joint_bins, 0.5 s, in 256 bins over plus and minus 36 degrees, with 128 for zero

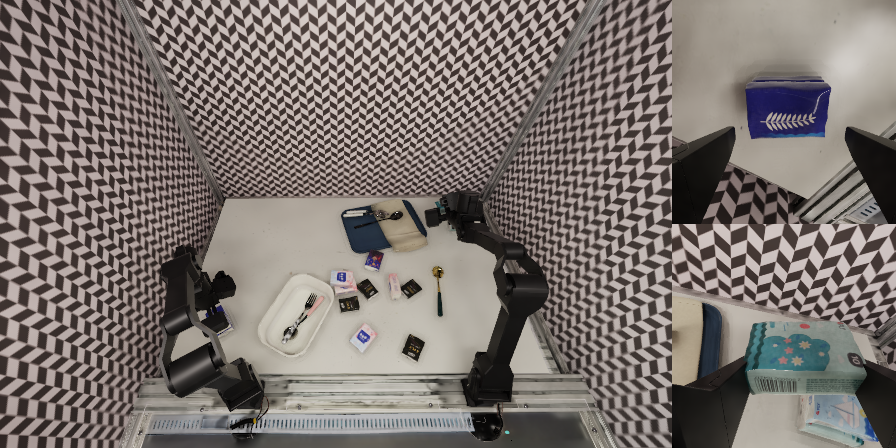R joints -3 117 77 10 3 -15, 572 -342 119, 86 -9 -51, 4 -97 24, 63. L joints 30 83 58 -65 -5 86, 194 433 93, -5 7 -100, -83 -55 0, 79. Camera -110 67 878, 63 0 -78, -1 -100 -1

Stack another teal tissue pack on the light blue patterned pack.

105 125 109 173 122 173 184 128 128 128 128 128 128 234
